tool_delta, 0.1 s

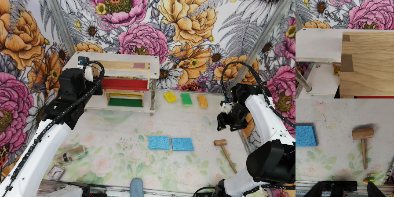R 399 591 378, 0 100 0, 100 0 -1, 62. L -211 392 493, 2 23 97, 100 0 -2, 7. Camera 790, 3 72 69, 100 -4 0

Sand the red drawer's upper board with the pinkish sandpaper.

R500500500500500500501 L536495498497509499493
